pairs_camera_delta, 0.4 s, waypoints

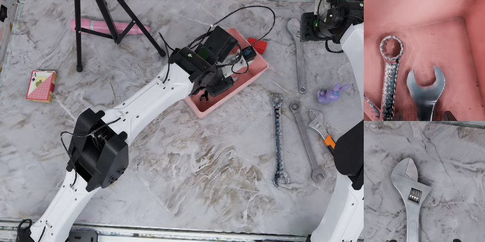R 355 -248 716, 19 -25 95, 98 -1 -19, 44. L 116 -123 765, 42 -4 91, 44 88 -16, 37. Camera 732, -1 -26 -96

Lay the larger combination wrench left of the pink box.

R: position x=+0 y=+0 z=+0 rotation rx=+0.0 ry=+0.0 rz=+0.1 grip=+1 | L: position x=-1 y=+4 z=+12 rotation rx=-0.5 ry=-0.4 rz=+0.1 grip=-1
